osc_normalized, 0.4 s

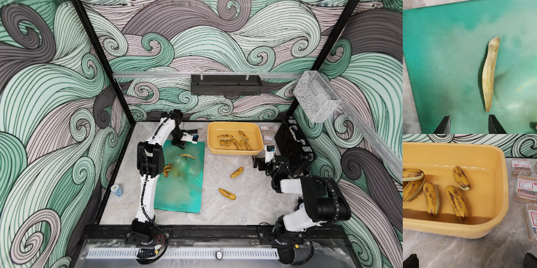R 384 -287 88, 91 14 -39, 13 -99 -3, 93. L 458 167 93, 2 -24 -97, -98 18 -7, 33. Camera -134 62 892, 65 0 -76, 0 -100 0

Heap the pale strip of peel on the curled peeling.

[0.000, 0.000, 0.000, 0.000, 0.000, 0.000, -1.00, 0.000, -0.001, 0.000, -0.005, -0.001, 0.002, 0.28]
